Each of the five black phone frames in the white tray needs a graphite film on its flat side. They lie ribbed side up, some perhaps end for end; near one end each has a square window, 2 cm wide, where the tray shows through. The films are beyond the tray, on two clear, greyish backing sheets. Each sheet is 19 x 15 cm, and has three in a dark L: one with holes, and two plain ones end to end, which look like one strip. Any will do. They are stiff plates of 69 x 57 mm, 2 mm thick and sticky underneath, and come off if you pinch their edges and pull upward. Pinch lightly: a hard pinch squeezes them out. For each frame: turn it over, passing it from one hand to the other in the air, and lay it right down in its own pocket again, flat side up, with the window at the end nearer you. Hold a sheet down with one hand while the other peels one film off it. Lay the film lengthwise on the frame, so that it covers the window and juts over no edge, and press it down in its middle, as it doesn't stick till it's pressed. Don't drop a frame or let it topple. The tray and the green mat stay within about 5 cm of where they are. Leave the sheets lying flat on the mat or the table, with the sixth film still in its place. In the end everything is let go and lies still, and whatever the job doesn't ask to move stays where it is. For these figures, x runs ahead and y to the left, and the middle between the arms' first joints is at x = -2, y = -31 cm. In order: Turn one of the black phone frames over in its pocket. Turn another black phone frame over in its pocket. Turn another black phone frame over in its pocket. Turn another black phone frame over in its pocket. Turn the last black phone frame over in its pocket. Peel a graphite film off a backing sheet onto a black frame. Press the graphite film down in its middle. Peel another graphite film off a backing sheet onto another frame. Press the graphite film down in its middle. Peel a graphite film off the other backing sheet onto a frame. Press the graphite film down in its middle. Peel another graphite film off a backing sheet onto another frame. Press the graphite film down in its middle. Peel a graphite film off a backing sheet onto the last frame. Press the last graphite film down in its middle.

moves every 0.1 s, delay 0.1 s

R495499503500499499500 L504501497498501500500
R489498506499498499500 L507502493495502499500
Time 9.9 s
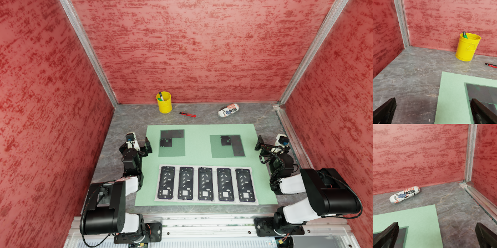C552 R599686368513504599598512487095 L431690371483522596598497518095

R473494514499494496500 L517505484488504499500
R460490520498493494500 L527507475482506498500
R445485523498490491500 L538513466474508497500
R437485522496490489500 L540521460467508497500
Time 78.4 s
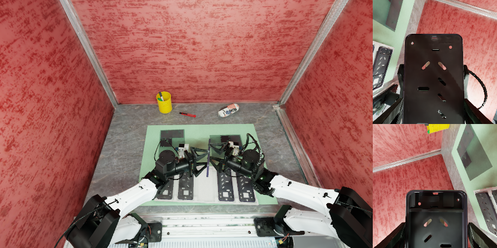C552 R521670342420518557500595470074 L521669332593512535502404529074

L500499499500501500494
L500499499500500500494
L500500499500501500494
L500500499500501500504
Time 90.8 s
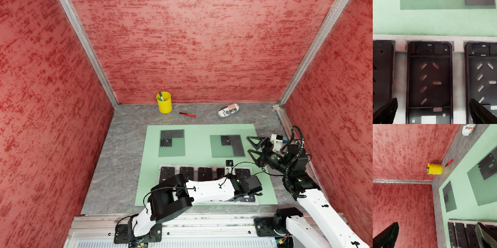C552 R564667349441526576527596489095 L544713319506587550600496495092

L502503502
L501501502
hold
hold
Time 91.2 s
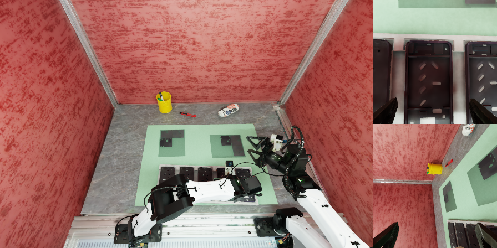C552 R564667349441526576527596489095 L544714319507587550600495495092

hold
hold
hold
L501498501
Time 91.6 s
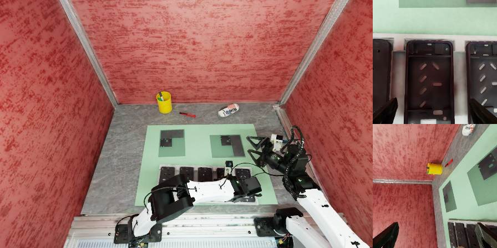C552 R564667349441526576527596489095 L544715319507586551600495495092

L501498500
hold
hold
hold
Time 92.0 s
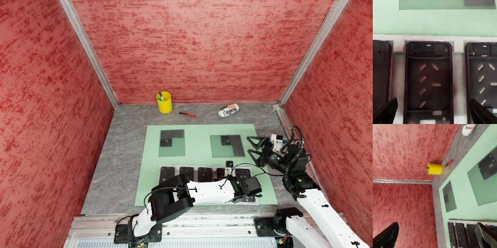C552 R564667349441526576527596489095 L544715319507585552600495494092

hold
L500501500
L500502500499500501500
L499507500
L498510500499499503500
L499510500
L498511499499500503500
L499509500
L499508500499500502500
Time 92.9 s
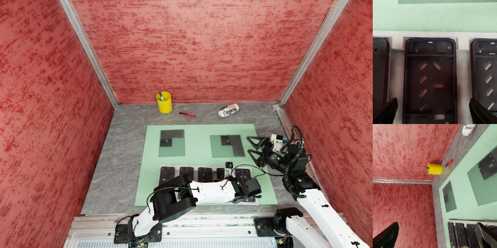C552 R564667349441526576527596489095 L544717319505586551600498495092

L499509499
L498510499499500503500
L498509499
L499507499
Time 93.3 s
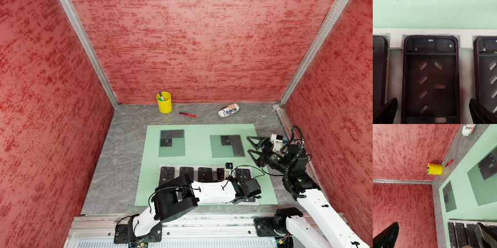C552 R564667349441526576527596489095 L543719319503586551600499495092

L499505500
L499504499
L499504499
L499504499500500502494
L499504499500500502494
L499503500500500501488
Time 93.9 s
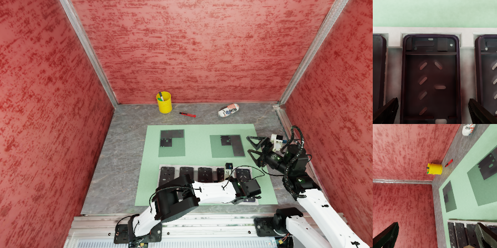C552 R564667349441526576527596489095 L543720319503586551600500495088

L499500500500500501488
L499498501500499500488
L499498501500499500488
L500499500500500500489
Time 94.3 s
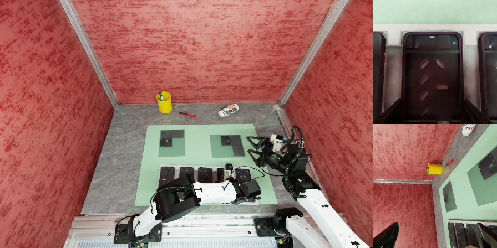C552 R564667349441526576527596489095 L543721319502586551600501495075

L500499501500500500494
L500499501500500500494
L500498501500500500494
L500499501500500500504
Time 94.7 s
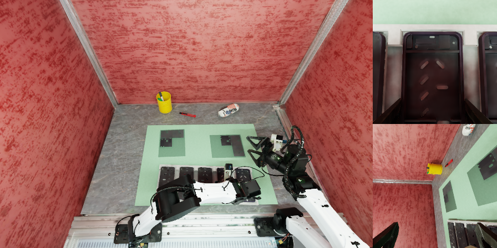C552 R564667349441526576527596489095 L543721319502586551600501495074

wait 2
L501495500
L501491500
L501480500
L501471500
L501463500
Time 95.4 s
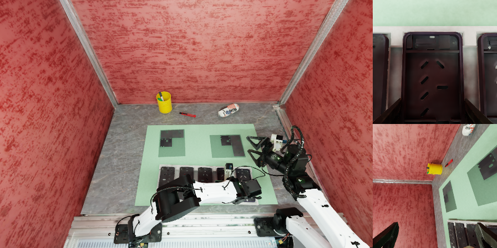C552 R564667349441526576527596489095 L543719319500586550600502495074

L501456501
L499455502498499492500
L498456503496499486500
L496458505492498475500
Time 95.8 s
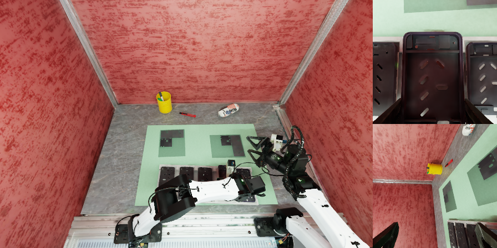C552 R564667349441526576527596489095 L543711319502587550600501495074

L495462508489497467500
R498501497497499503500 L499462511486498458500
R495502494494498506500 L507458511485498451500
R489505485487497515500 L515454510484499446500
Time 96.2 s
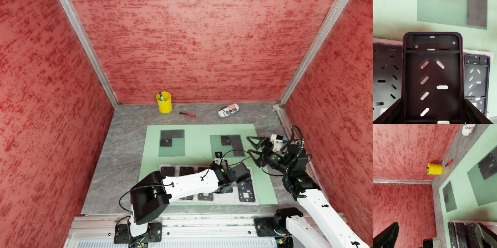C552 R564667349441526576526596488095 L537701323521588542597475504074

R483508476480494522500 L519450509485500443500
R477512472476493526500 L521447509485501442500
R472515472474492527500 L520444508486501441500
R470514480478493521500 L519439508487501441500
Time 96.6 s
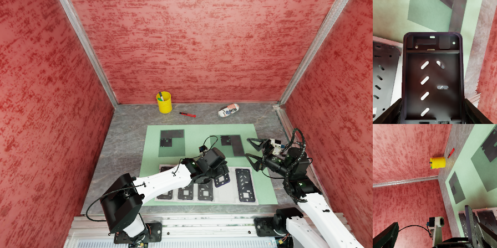C552 R561667344434524571508597476095 L535693328556576532575437519074

R472509489484496515500 L518433508488501440500
R478503498492498509500 L517431507490502442500
R483501503496501505500 L514430506493503445500
R491503505497503502500 L512435501497504455500
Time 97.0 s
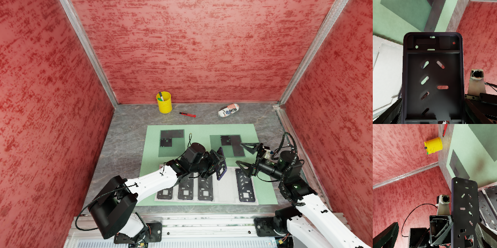C552 R552669339426523563497593462095 L536685333583549528537415537074

R495503504499502501500 L510440498500505464500
R500502503 L509452496503506475500
R500501502 L506465495504506483500
R500503501 L503476494505505488500
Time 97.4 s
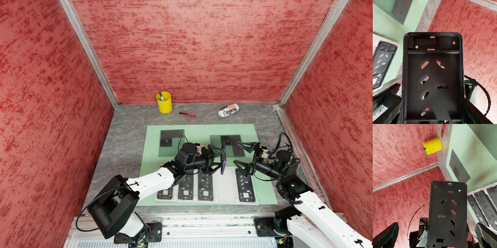C552 R551670340426523563495592461095 L538674334593525528512410542074

R500504501 L502482494504505491500
R500504501 L501486494504504493500
R500503500 L501487494504504494500
L501488496504504495500
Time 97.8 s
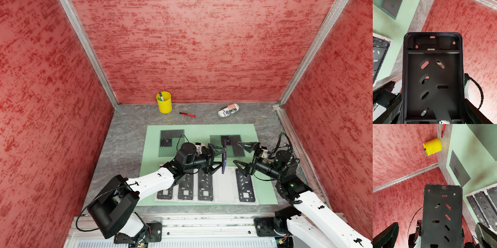C552 R551670341426523564495592460095 L539672334594521526508409542074

L500488497504503496500
L500490499504501497500
L500494499503500498500
L500496499
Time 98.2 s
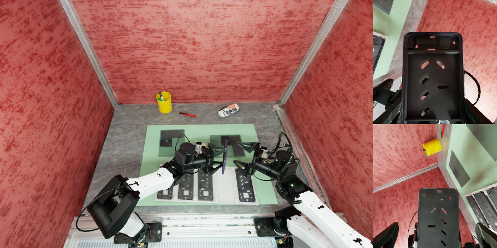C552 R551670341427524564495592460095 L539669333596517524506408539074

L500497499
L500498500
hold
hold
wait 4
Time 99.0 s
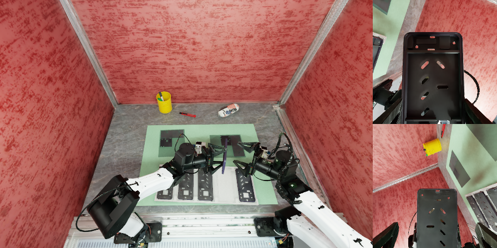C552 R551670341427524564495592460095 L539669333596516525505408538074

hold
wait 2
R498501500
R496501501
R492501503
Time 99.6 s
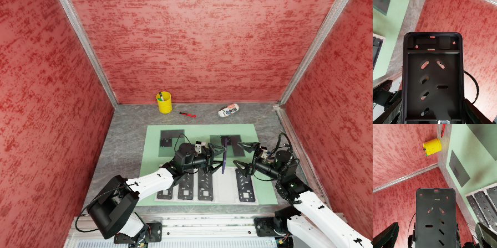C552 R550670340426524563495592460095 L539669333595515525505408538074

R489501506
R486500508
R487497510501502501500
R489493510502502502500
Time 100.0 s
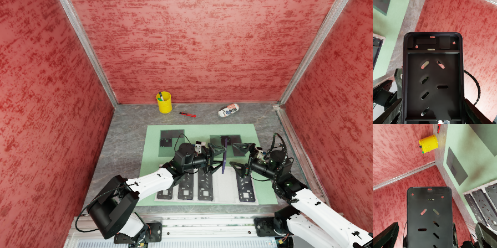C552 R545673340425526561497590458095 L539669333595515525505408538074

R492490511503503503500
R492489510503502503500
R492488509504502502500
R492489509503502502500
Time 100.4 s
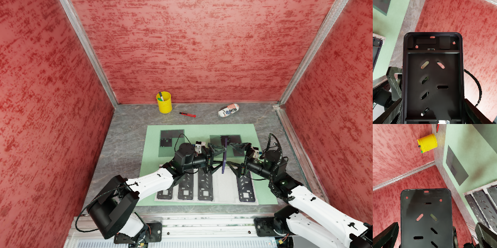C552 R542674342425526561496590457095 L539669333595516525505408538074

R492487509503502502500
R493487510503502502500
R495486509504502502500
R496486507504501502500 L501499498
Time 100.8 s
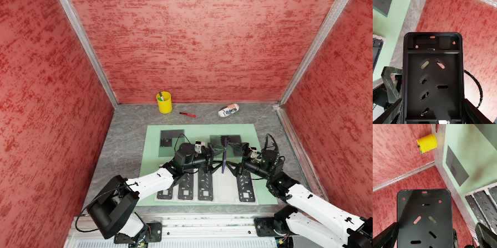C552 R541675342426526562496590457095 L538669334595516526505408538074

R497486506504501502500 L501499498
R497486505503500502500 L501499498
R497487505503500502500 L501500498
R497487505503500502500 L501500498
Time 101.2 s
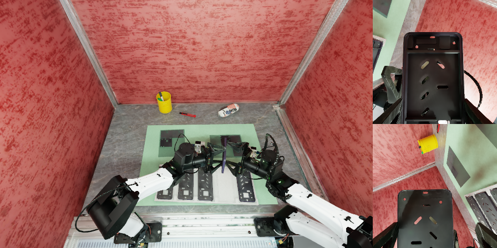C552 R541674343426525562496591458095 L538669334595516527505408538074

R497488504503500502500 L501500498
R498490503503500502500 L501500498
R499495501
hold
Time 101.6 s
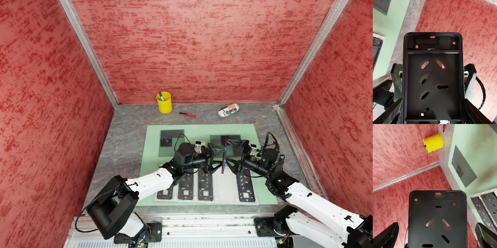C552 R540670344426521564493592462095 L539669333596516525505408538074

R501504499
R501504499
R501504499
R501504499
R501504500
R501504500
R501504500
R500504499
R500504499
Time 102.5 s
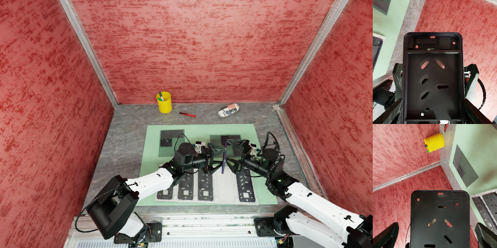C552 R540670344426521564493592462095 L539669333596516525505408538074

R501504499
R501504499
R501504499
R500504499
R500502500
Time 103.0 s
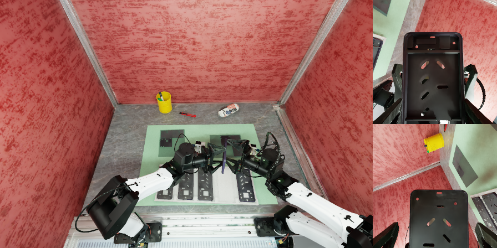C552 R540671344426521564493592461095 L539669333595516526505408538074

R500501500
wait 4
R499500500
hold
R498500501
R498499500
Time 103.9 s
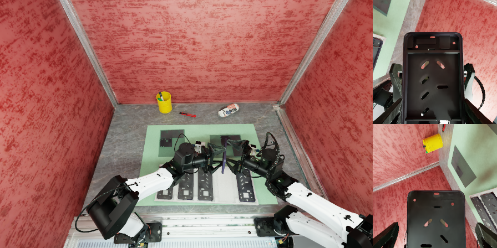C552 R540671344426523563494592460095 L539669333595516526505408538074

R498498500
R499497500
R499497500
R499497501
R500497501
R500497501
R500497501
R500497501
R500497501
R500497501
R500497501
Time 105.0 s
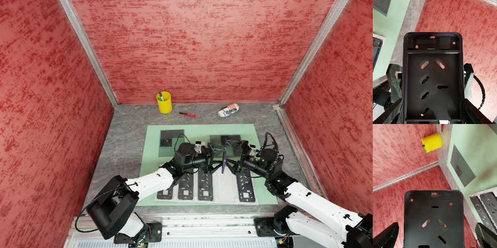C552 R539672344426523563494591460095 L539669333595516526505408538074

hold
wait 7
R500499500500500500494
R500499500500500500494
R500499500500500500488
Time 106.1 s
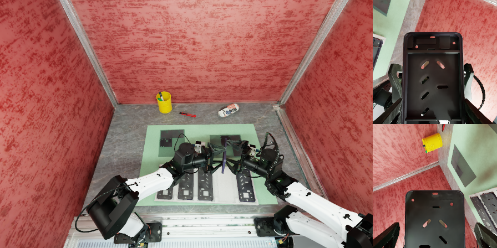C552 R539671344426522563494592460089 L539669333595516526505408538074

R500499500500500500488
R500500500500500500488
R500500500500500500488
R500501500500500500488
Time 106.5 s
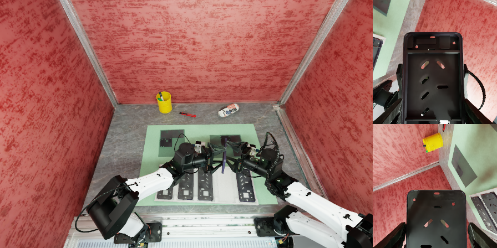C552 R539671344426522563494592461075 L539669333595516526505408538074

R500501500499500499490
R500501500499499499494
R500501500499500500494
R500501500500499500494
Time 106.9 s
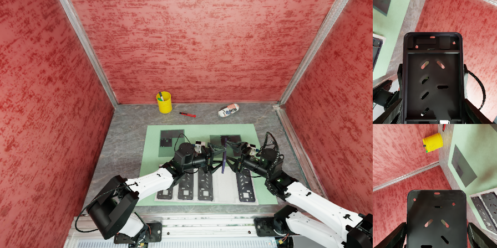C552 R539671344426522563494592460074 L539669333595516526505408538074

R500501499500499500504
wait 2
L500500500500500500521
L500500500500500500521
L500500500500500500514
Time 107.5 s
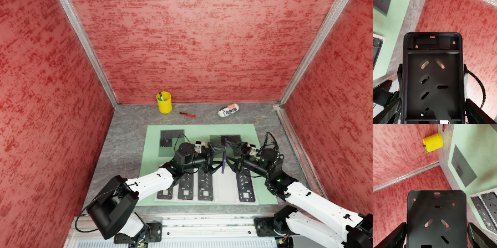C552 R539671344426522563494592460074 L539668333595516526505408538094

hold
hold
hold
L496501501
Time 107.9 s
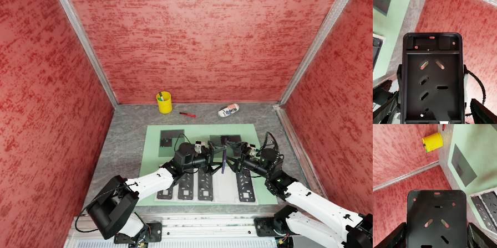C552 R539671344425522563494592460074 L539668333595516526505408538094

L491501502
L479502505
L468502507501500500500
R500503499500499496500 L461503514507497503500
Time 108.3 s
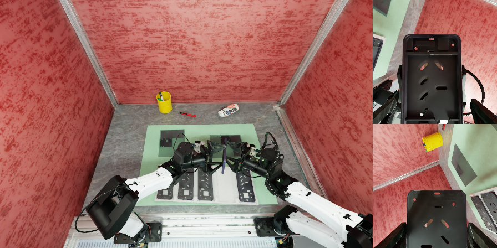C552 R539671344425522563494592460074 L536668335595515526505408538094

R500506498501498492500 L462502516514495506500
R501514495501496482500 L466502523525491512500
R501518492502493474500 L467504529533487517500
R502525489504490464500 L464505535538484523500
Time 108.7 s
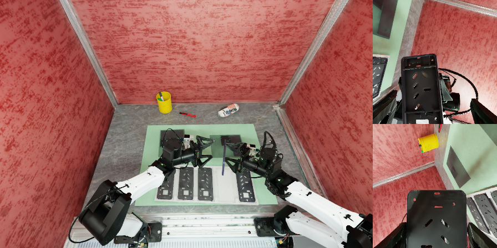C552 R539674343427531561507592462074 L525667343592515536509402519094

R504533485504489456500 L460504540541481528500
R506542483504488450500 L461503536536481528500
R510547484504489447500 L465501531532483526500
R515549485504489445500 L474499522523488520500
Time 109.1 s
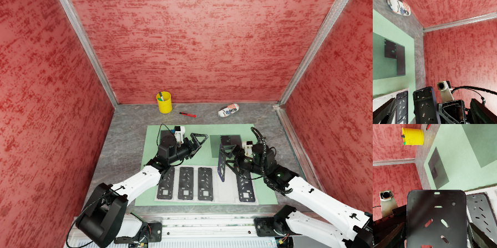C552 R536679340433551554542586470074 L516668353581519555529405490094

R519547485505490445500 L480499515515492514500
R521543486506490445500 L486498509509494508500
R522540488507490445500 L490496506506496504500
R523535491507492449500 L492495504504497502500
